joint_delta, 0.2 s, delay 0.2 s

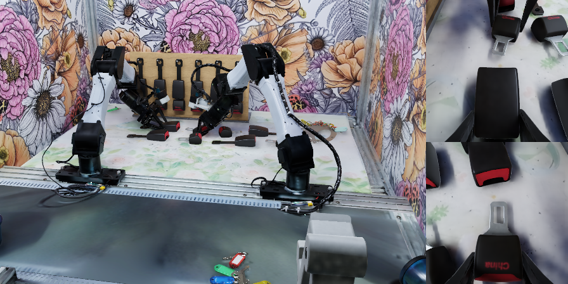R joints 33 133 95 -20 -25 -35, 423 43 21, 17 59 -79, 96 -28 0, 50. L joints 5 144 109 -65 52 101, 449 207 21, -4 -79 -61, -100 5 0, 47. Camera -1079 -254 595, 91 16 -38, 17 -99 0

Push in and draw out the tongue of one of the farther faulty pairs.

R482611721320434342459 L500500500500500500456
